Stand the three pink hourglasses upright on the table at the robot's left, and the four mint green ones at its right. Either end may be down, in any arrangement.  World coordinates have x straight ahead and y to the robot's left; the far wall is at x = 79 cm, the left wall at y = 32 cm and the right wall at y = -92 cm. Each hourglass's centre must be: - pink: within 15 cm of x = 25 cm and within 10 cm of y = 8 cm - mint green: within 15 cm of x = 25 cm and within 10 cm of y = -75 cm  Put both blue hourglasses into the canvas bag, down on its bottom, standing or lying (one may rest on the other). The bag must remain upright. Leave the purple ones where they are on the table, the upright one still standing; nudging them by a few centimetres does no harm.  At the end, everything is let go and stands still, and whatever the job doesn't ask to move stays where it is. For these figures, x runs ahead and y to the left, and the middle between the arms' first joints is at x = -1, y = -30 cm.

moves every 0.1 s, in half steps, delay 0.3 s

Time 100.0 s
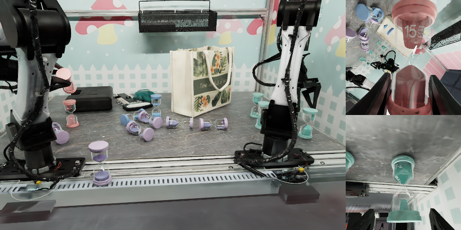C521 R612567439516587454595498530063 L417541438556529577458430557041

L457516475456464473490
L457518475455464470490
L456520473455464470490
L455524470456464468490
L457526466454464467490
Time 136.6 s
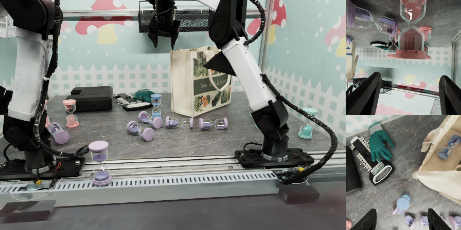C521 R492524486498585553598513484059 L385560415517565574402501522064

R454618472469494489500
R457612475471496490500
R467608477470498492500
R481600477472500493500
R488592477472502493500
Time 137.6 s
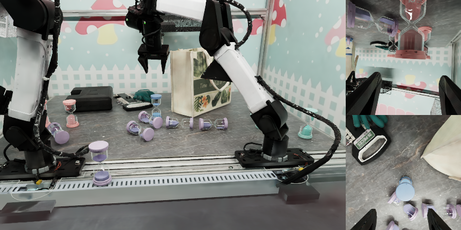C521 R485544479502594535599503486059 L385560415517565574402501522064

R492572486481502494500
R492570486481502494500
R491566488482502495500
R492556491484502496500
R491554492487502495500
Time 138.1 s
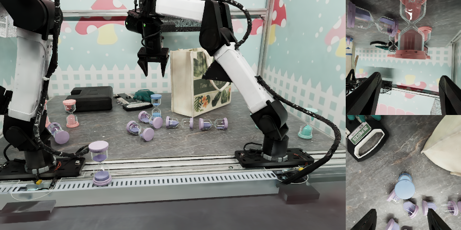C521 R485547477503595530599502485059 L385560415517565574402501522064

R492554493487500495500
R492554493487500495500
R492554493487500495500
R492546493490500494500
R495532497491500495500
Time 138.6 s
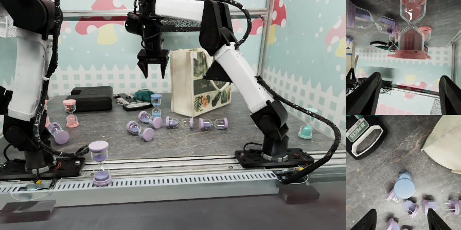C521 R485549477503596529599502485059 L385560415517565574402501522064

R498514499
hold
R500486500
R500486500
R503488499
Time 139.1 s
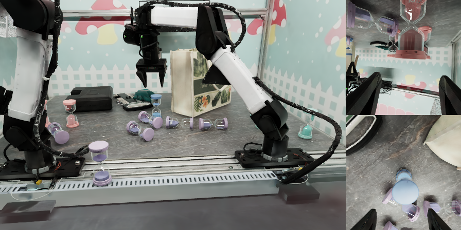C521 R484556476506597523599497485059 L385560415517565574402501522064

R504494498
R503494499
R503492499
R502492501
R502494501
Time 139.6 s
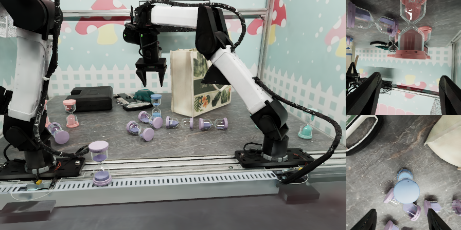C521 R483555476505597524599498485059 L385560415517565574402501522064

R500494500
R500494500
R500494500
R502494501
R502494501
R502494501
R500494500
R508512507
R513530514
R512530511
R502534517
R495534518504498505500
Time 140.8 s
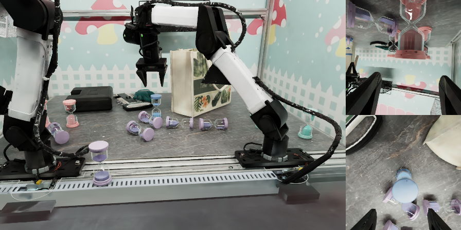C521 R485557475507597523599497484059 L385560415517565574402501522064

R494530515
R495528513
R494522515
R496522511
R497518510
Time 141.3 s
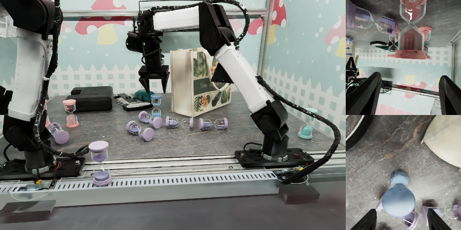C521 R486563477507597523599497483059 L385560415517565574402501522064

R498518508
R500518509
R500518509
R501516507
R499510506
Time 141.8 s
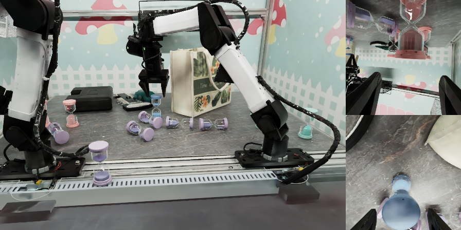C521 R486567478506597524599498483059 L385560415517565574402501522064

R500506504
R500502504
R500502504
R501504503
R501504503
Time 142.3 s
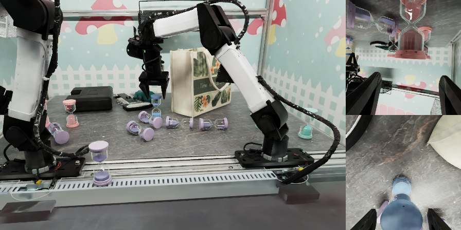C521 R485568478506597524599498483059 L385560415517565574402501522064

hold
hold
hold
hold
hold
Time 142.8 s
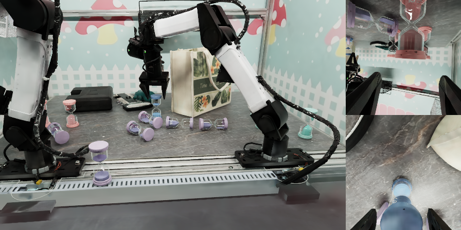C521 R486568479505597524599498485059 L385560415517565574402501522064

R499502497500502500460
R499502497500502500460
R499500497500502500460
R501500498500500500460
R501500498500500500460
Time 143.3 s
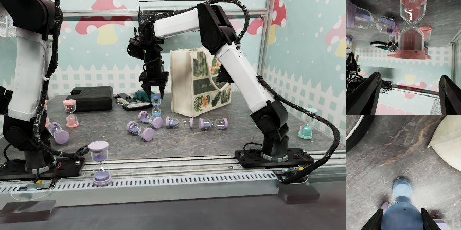C521 R486568479505597524599498485043 L385560415517565574402501522064

R498480499
R498460499
R497430501
R496412502
R493396505511494501490
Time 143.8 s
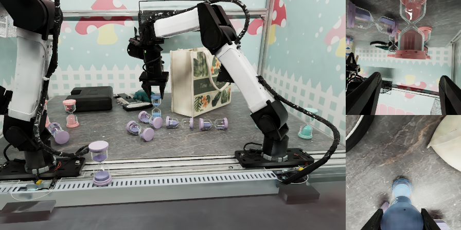C521 R486567479505597524599498485043 L385560415517565574402501522064

R492398507519490499490
R509404512525490500490
R519396523530494503490
R533386523532498509490
R538352526539502520490
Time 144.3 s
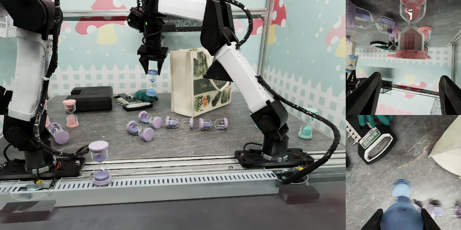C521 R482540481494593536598512487043 L385560415517565574402501522064

R546328517543508529490
R537364516535508524490
R532368516533512528490
R542382515529518526490
R560382511528526527490
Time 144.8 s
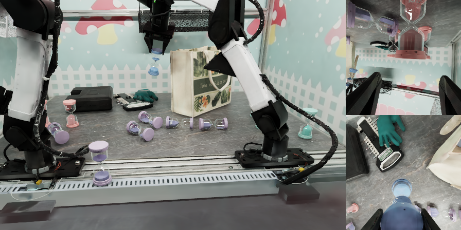C521 R489518482484585551597524490043 L385560415517565574402501522064

R583402515523532520490
R594416521519534515490
R596438529515532511490
R567466529510524506490
R565482532506524501490
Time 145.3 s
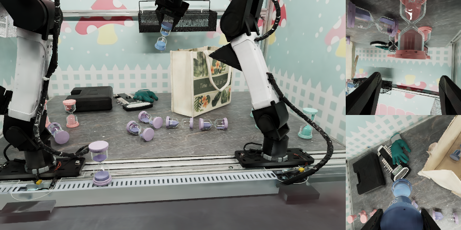C521 R498501483479576562591538485043 L385560415517565574402501522064

R567486536504524500490
R578486544504526500490
R564490541504522500490
R560498544504520498490
R559502545504520498490
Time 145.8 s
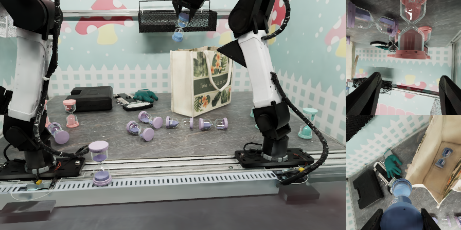C521 R515495488488573567586541471043 L385560415517565574402501522064

R566504549504522498490
R558504547504520498490
R549500544506516497490
R535498540508512498490
R532500541506512497490
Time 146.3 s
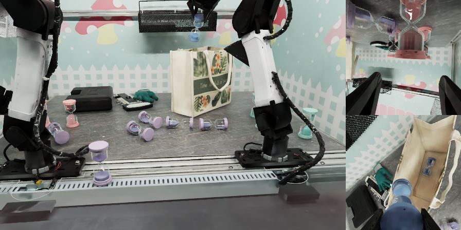C521 R528496494498575566582539458043 L385560415517565574402501522064

R528496539508510498490
R527492538508510498490
R519502536506508497490
R514504536505506496490
R512510535503506495490
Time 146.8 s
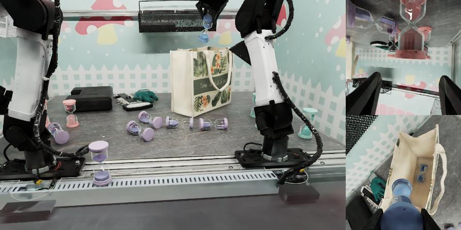C521 R537496498504575566578539451043 L385560415517565574402501522064

R514506536505506496490
R514508536503506495490
R510510535503504495490
R505510532503502495490
R500512528503502495490
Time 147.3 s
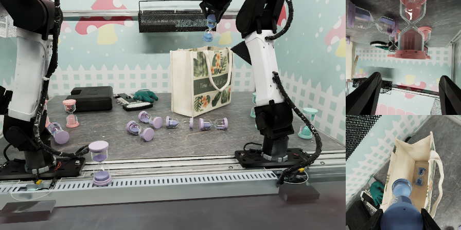C521 R540496499506574567577539449043 L385560415517565574402501522064

R498510529
R499502527505502496490
R500494525508502498490
R499498522506502497490
R500508516
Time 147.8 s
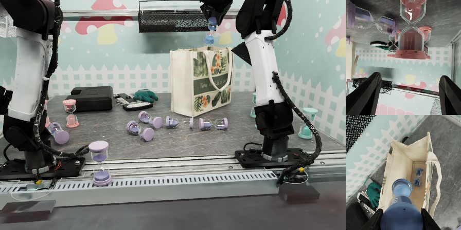C521 R541498500508575565577537448043 L385560415517565574402501522064

R500506512
R500506509
R499504506
hold
hold
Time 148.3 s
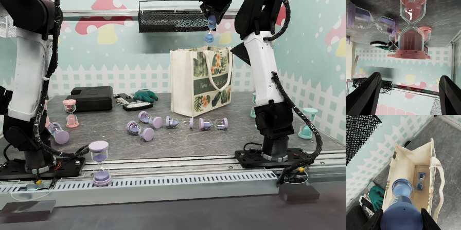C521 R541497503509573568577538449043 L385560415517565574402501522064

hold
R501496498
R501498498
R501498498
hold
hold
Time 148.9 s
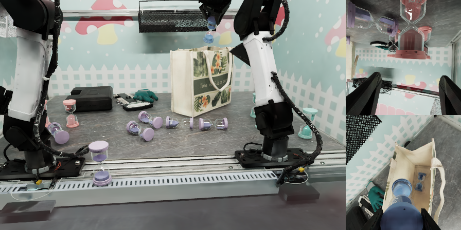C521 R541498504509573568577538449043 L385560415517565574402501522064

R494528506492500502490
R488556516482500504490
R482578524476498505490
R475588527473498508490
R471596527472498509490
R469598526471498511490
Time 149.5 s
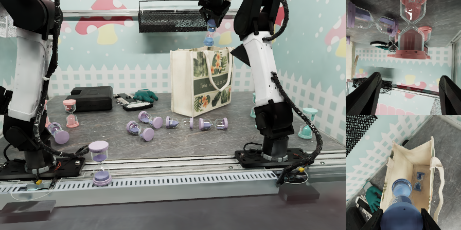C521 R541501505510575565577535447043 L385560415517565574402501522064

R469598522471500511490
R470596520470500513490
R473592515472500512490
R474586508472502512490
R478576502475502511490
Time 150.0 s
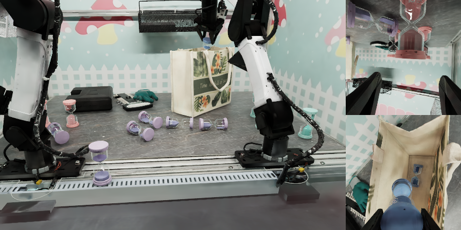C521 R538519512509585552577527442043 L385560415517565574402501522064

R478574502475502511490
R481574496475502511490
R483572493475502511490
R485572489474502513490
R484574491474502513490
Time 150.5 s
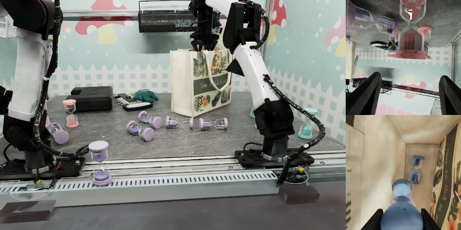C521 R534534515506592540576521439043 L385560415517565574402501522064

R485580489472502514490
R486584485471500515490
R485580482472500516490
R486570480475500516490
R484552484481500517490
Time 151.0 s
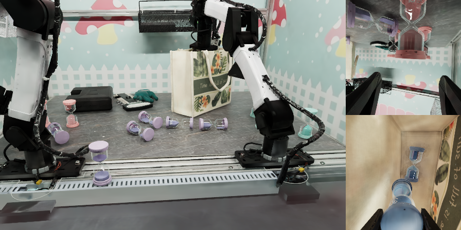C521 R534545516502596529575517436043 L385560415517565574402501522064

R483534486486500513490
R486532485487500511490
R487528483487500511490
R488532481485500510490
R490532481485500510490
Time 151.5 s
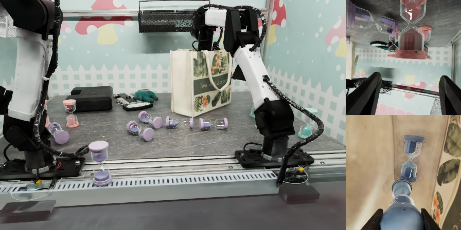C521 R533556515496598520574516434043 L385560415517565574402501522064

R490538478483500509490
R488544477483498509490
R488546477482498508490
R490544478483498506490
R488544477481498505490
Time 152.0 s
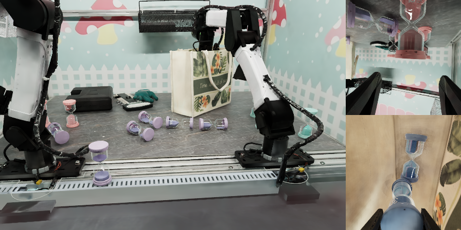C521 R533557515494598519573518434043 L385560415517565574402501522064

R488544477482498504490
R488544477482498504490
R490544478482498504490
R490544478482498504490
R490544478482498504490
R490544478482498504490
R491544476482498504514
R491544476482498504509
R491544476482498504508
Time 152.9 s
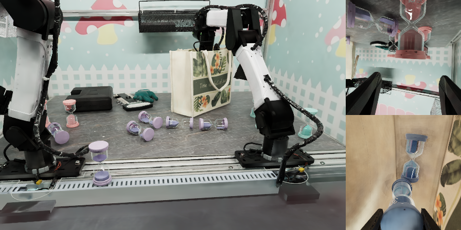C521 R533557515493598520573519434043 L385560415517565574402501522064

R491532476483498502500
R492520482487498502500
R495510484490500501500
R498500487
R499496493
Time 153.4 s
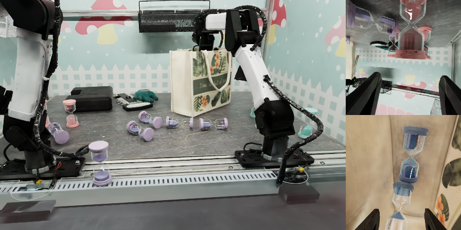C521 R532562514491599514573516433052 L385560415517565574402501522064

R499494497
R501474503506502497500
R502452508512502495500
R505434512518502492500
R506424513522502490500
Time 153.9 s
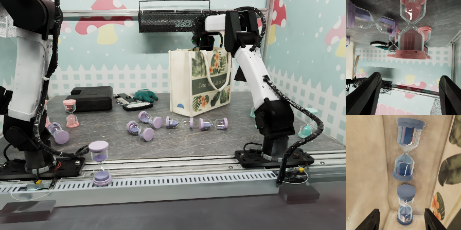C521 R532563512491599510573514433052 L385560415517565574402501522064

R507424508523504488500
R508420507523504488500
R509412505526504487500
R509406505529506489500
R512406500528506488500
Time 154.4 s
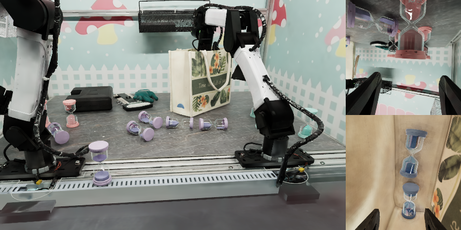C521 R531553514494598519574517435052 L385560415517565574402501522064

R514400496529506489500
R517386494533504491500
R523386488533504491500
R528378484533504491500
R531372481535504490500
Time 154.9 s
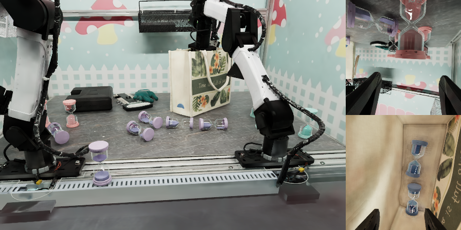C521 R531542515499595530575521437052 L385560415517565574402501522064

R534366476538504489500
R538366469537504487500
R530394476531502490500
R521428487523502492500
R515458495516502493500
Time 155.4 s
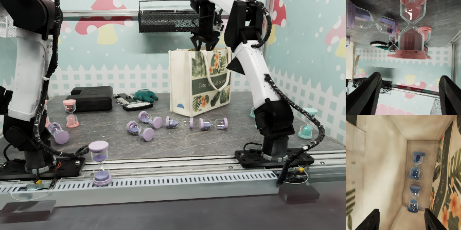C521 R535525511503590544575527439052 L385560415517565574402501522064

R512472500510502494500
R509472500512500495500
R508466502514500496500
R505472503511500497500
R502472504512500500500
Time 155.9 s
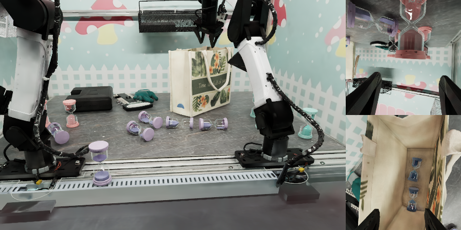C521 R537519509506587548575528440052 L385560415517565574402501522064

R501478503509500500500
R502488501
hold
R499506502
R497506501
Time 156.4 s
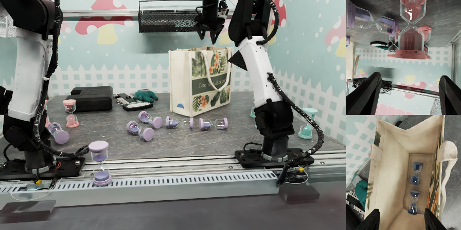C521 R538516510507585553576530442052 L385560415517565574402501522064

R497506501
R498506499
R500506500
R500506500
hold
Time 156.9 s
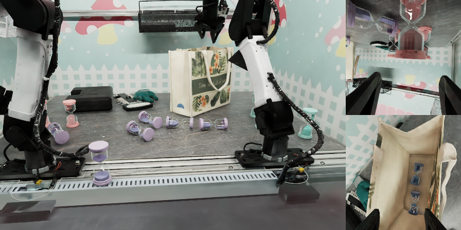C521 R538515510507584554576531442052 L385560415517565574402501522064

hold
hold
hold
hold
hold
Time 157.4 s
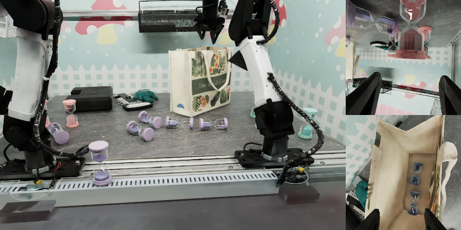C521 R538516510507585553576530442052 L385560415517565574402501522064

hold
hold
hold
hold
hold
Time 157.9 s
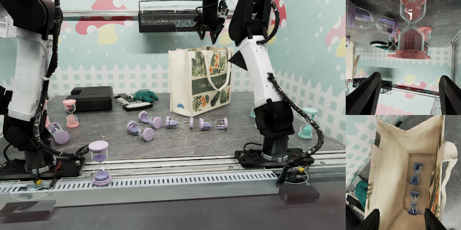C521 R538516510507585553576530442052 L385560415517565574402501522064

hold
hold
hold
hold
hold
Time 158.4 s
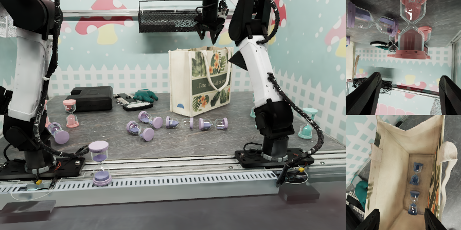C521 R538516510507585553576530442052 L385560415517565574402501522064

done
